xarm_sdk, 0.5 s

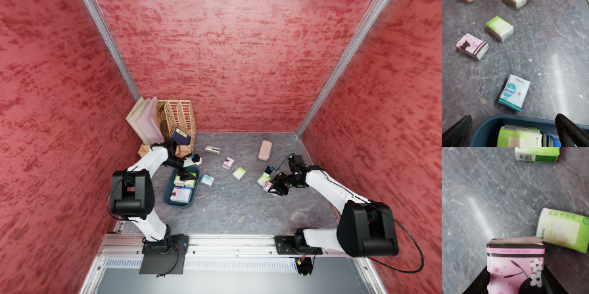R 250 -219 87, 11 48 -87, 86 -49 -16, 44. L 322 188 134, 1 -71 -70, -100 -1 -1, 88. Camera -50 58 797, 63 -1 -77, 0 -100 1
right.set_servo_cartesian([249.8, -219.4, 87.2, -169.6, -27.5, 55.2])
right.set_gripper_position(413)
left.set_servo_cartesian([322.3, 187.9, 134.5, -178.9, -45.6, -90.4])
left.set_gripper_position(837)

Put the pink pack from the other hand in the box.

right.set_servo_cartesian([268.9, -162.6, 127.0, -141.5, -30.1, 29.7])
right.set_gripper_position(381)
left.set_servo_cartesian([327.5, 125.3, 165.5, -175.5, -71.6, -87.9])
left.set_gripper_position(847)
